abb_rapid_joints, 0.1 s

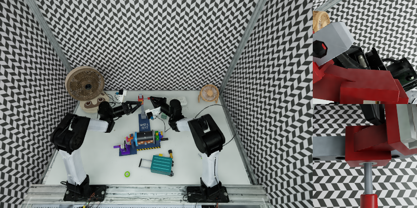R joints 23 114 60 57 -25 -90, 476 -21 203, 66 75 1, -2 0 100, 13. L joints -15 114 53 72 55 -69, 415 51 227, 33 -93 12, -50 -7 86, 48. Camera -114 -60 871, 64 1 -77, 1 -100 -1
T_ROB_R: MoveAbsJ [23.0,114.5,59.9,56.6,-25.0,-90.4], vmax, fine, tool0;
T_ROB_R: g_MoveTo 13.2;
T_ROB_L: MoveAbsJ [-15.3,113.9,52.8,72.2,54.6,-68.8], vmax, fine, tool0;
T_ROB_L: g_MoveTo 48.1;

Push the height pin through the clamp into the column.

T_ROB_R: g_MoveTo 0.0;
T_ROB_L: MoveAbsJ [-15.3,113.9,52.8,73.7,54.2,-68.3], vmax, fine, tool0;
T_ROB_L: g_MoveTo 56.1;
